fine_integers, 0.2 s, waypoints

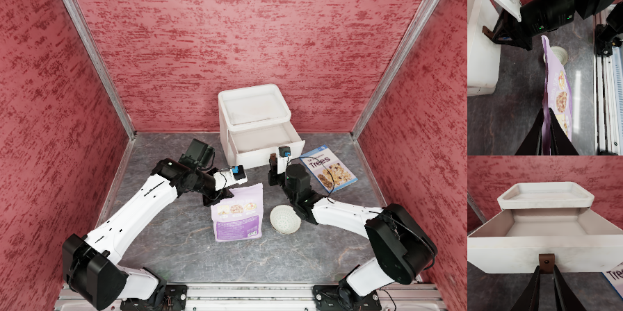R 414 -96 192, 94 25 -24, 26 -97 0, 20. L 250 69 235, 15 -63 -76, -98 -17 -5, 12. Camera -123 60 879, 64 -1 -77, 0 -100 1
41391,-9590,19216,-23340,-3092,-18231,2005,24950,6915,23520,19876,-17088,7760,1152

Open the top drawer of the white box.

41412,-9727,18930,-23345,-3076,-18227,4182,24954,6911,23546,19896,-17082,7752,0
